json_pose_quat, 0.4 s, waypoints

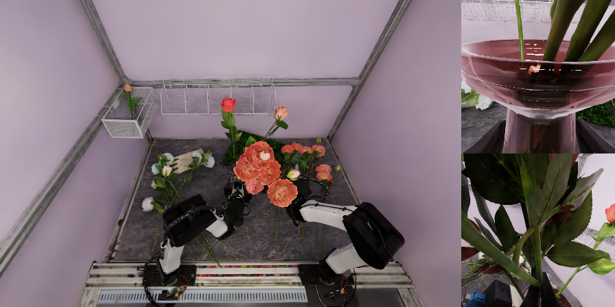R 293 0 287, 35 90 27, 83 -43 36, 4. L 345 28 138, 100 -8 1, -8 -100 2, 74. Camera -121 60 878, 65 0 -76, 0 -100 -1
{"right": {"position": [0.293, 0.000, 0.287], "rotation": [0.315, -0.424, -0.431, -0.731], "gripper": 0.004}, "left": {"position": [0.345, 0.028, 0.138], "rotation": [0.035, 0.703, -0.020, 0.710], "gripper": 0.074}}

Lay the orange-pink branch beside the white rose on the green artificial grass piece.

{"right": {"position": [0.271, -0.013, 0.337], "rotation": [0.317, -0.420, -0.426, -0.736], "gripper": 0.000}, "left": {"position": [0.344, 0.028, 0.138], "rotation": [0.036, 0.703, -0.020, 0.710], "gripper": 0.033}}
